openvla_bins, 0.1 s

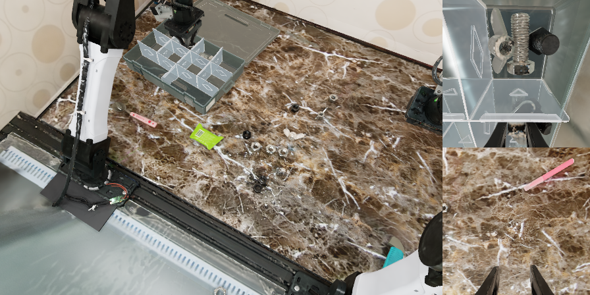R 428 -61 646, 20 9 98, 88 42 -22, 31. L -100 -313 890, 0 43 90, 58 -74 35, 18. Camera 696, 0 -45 -89

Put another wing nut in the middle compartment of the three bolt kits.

128 128 128 128 128 128 86 128 128 128 128 128 128 16
